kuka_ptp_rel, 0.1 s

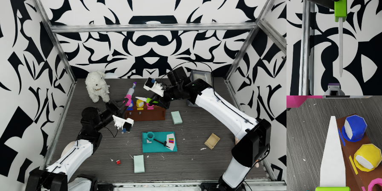R joints 35 101 99 -47 -25 -28, 345 19 268, 24 68 -69, 95 -32 2, 24. L joints -10 66 29 39 36 92, 331 144 269, 69 -73 -1, 3 4 -100, 40. Camera -124 68 889, 63 -1 -78, -1 -100 0

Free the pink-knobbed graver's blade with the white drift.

R: PTP_REL {A1 -0.05, A2 0.03, A3 0.04, A4 -0.02, A5 -0.01, A6 -0.03}
R: GRIP(0.0)
L: GRIP(0.0)
